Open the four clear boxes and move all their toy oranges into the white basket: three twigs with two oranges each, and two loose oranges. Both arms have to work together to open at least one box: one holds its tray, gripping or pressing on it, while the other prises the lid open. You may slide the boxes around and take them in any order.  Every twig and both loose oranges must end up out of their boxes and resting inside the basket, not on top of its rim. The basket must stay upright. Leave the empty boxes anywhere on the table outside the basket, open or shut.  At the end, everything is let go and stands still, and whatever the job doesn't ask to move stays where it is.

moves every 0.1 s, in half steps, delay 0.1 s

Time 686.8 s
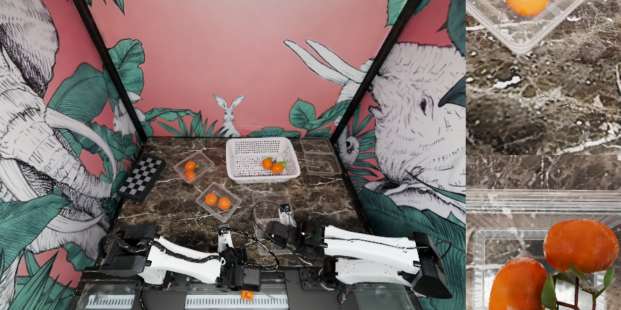C550 R550702312497590544600500508080 L501702303504570571598485510079

R499506510507500498500 L473496504503500516500
R499506510507500498500 L475496504503500516500
R501504509 L478496503502502513500
R500502506 L484496503502502511500
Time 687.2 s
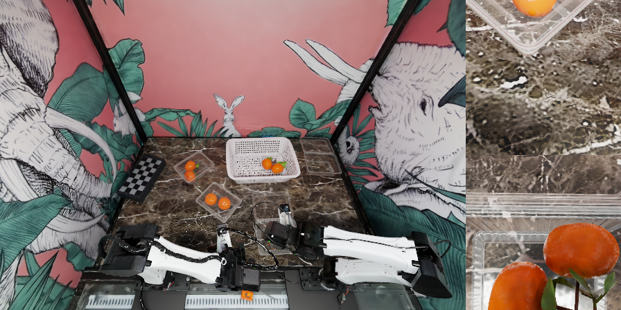C550 R550703313497589546600499508080 L500702303501570571599487511079

R499500504 L489498502502502507500
L493498502
hold
hold
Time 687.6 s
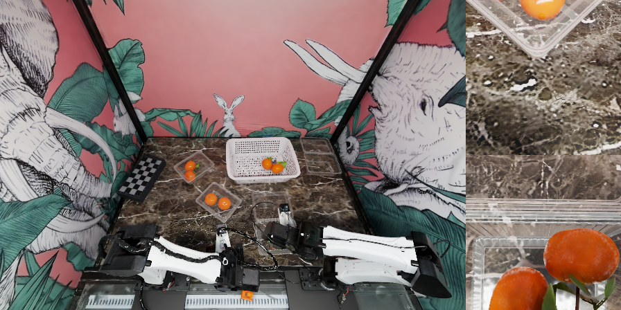C550 R549703314497588547600499508080 L498702303499570571599491511079

hold
hold
R488510498499496502508
R473518497501492504508
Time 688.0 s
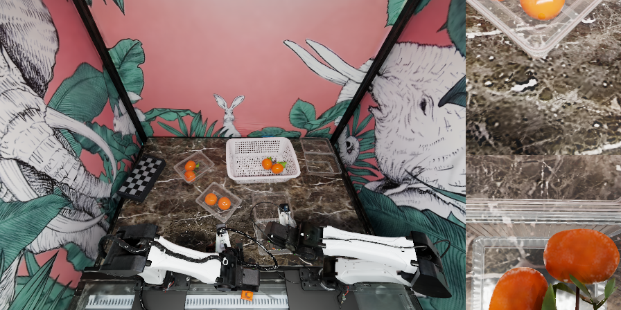C550 R549703314497588547600499508082 L498702303499570571599491510079

R472528497500492506505
R475530500501496509500
R478538501501498511500
R480542502501500511500
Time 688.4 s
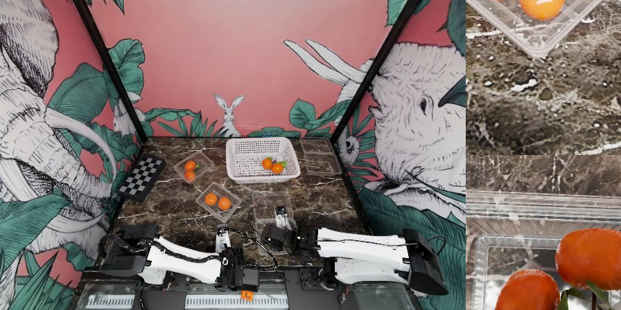C550 R547708313496588548599499511088 L498702303499570571599491510079

R480532502501500509500
R482526502499500508500
R485522501499500508500
R491524501
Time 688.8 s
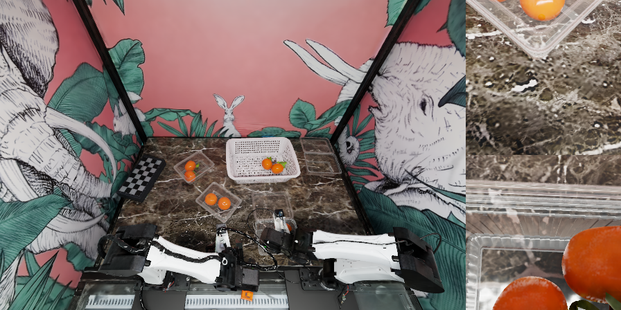C550 R547714314495588548599500511088 L498702303499570571599491510079

R494522500
R494516498499500502500
R497514497497500501500
R501514498498500499500
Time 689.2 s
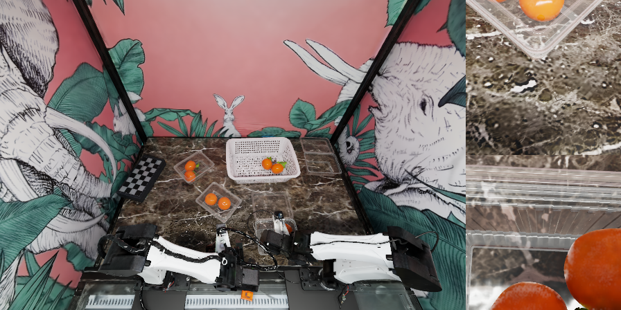C550 R547718313495588548599500511088 L498702304499570572599491510079

R504516495496500499500
R504516493
R504514493
R503510492
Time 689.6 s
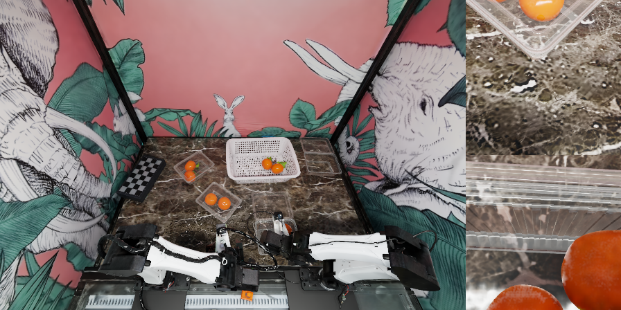C550 R548719314496587549599498512088 L498702304499570572599491510079

R501510492494500500500
R501508492494500500500
R501508492494500500500
R501508492494502500500
R500508494
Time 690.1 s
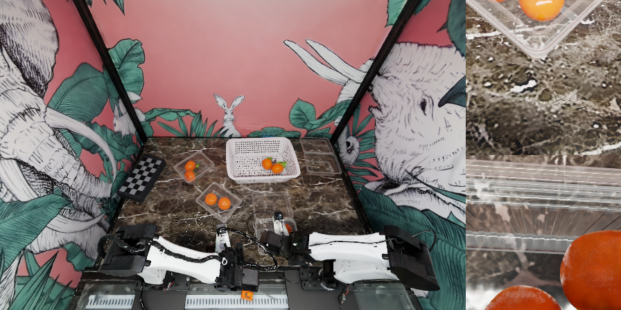C550 R548719314496587549599498512088 L498702304499570572599491510079

R500506494
R499504496
R498502495
R498502495
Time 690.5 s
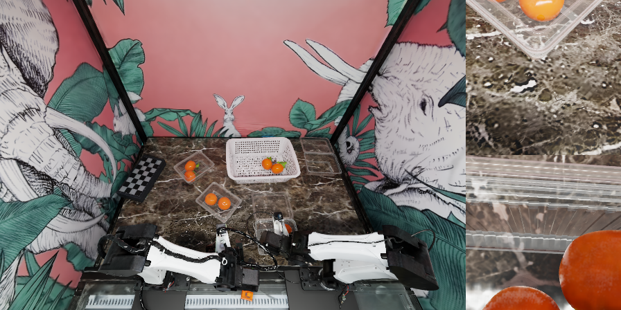C550 R548720314497587549599497512088 L498702304499570572599491510079

R498502495
hold
hold
hold
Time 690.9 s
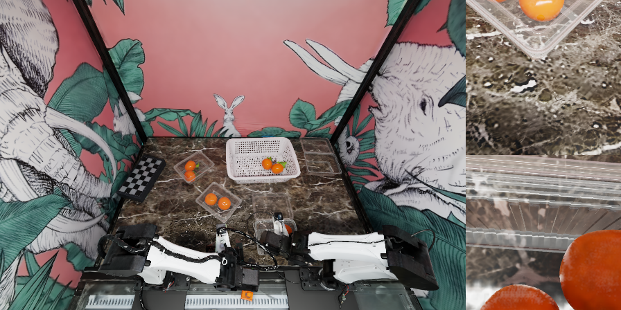C550 R548720313496588547599498511088 L498702304499570572599491510079

R501498503502500501495
R501498503503498499495
R501498503503498499493
R501498503503498499493
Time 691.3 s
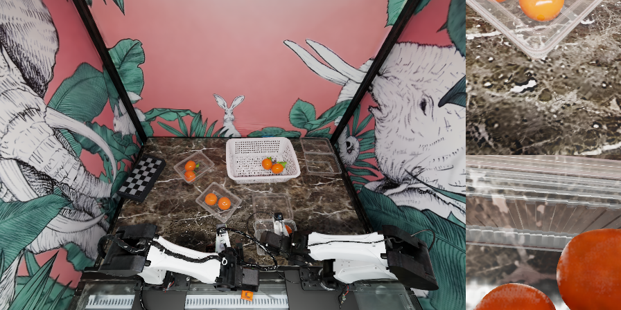C550 R548720313496589546599498511083 L498702304499570572599491510079

R499498504502500501493
R499498504502498501493
R499498502502498501493
R497498501502498501493
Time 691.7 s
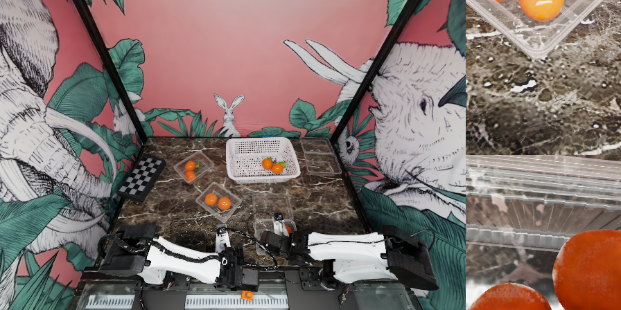C550 R548720313496589546599498511076 L498702304499570572599491510079

R499498502502500501493
R501498503500500500493
R501498503500500500495
R500498500500500500506
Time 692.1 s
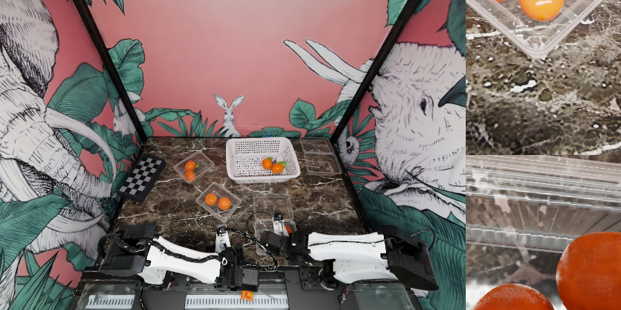C550 R548720313496588546599498512074 L498702304499570572599491510079

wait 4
R510490497499500496500
R519482494497500490500
R525460494498500487500
R525440496498500487500
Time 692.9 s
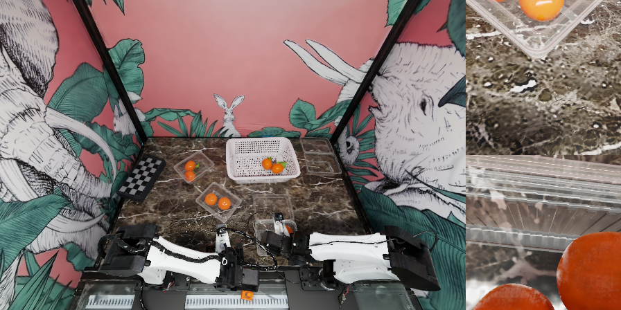C550 R549719312497589545599497512074 L498702304499570572599491510079

R519414500499500489500
R519400500501502490500
R511380506503502491500
R503366510505502491500
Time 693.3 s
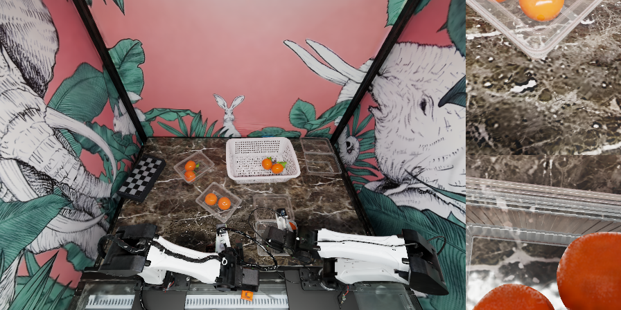C550 R550707312498590545599496512074 L498702304499570572599491510079

R495356520508502494500
R491354526511502493500
R489366543510502489500
R486374559511500487500
